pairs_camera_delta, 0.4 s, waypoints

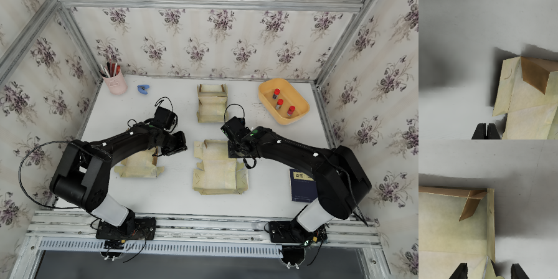R 116 45 862, -1 13 99, 100 -2 1, 35. L -100 35 879, 45 24 86, 87 -36 -35, 0. Camera 832, 1 -51 -86

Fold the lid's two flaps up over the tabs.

R: position x=-2 y=+2 z=+15 rotation rx=-0.1 ry=-0.2 rz=+0.0 grip=+1 | L: position x=+8 y=+7 z=+24 rotation rx=+0.4 ry=-0.1 rz=-0.2
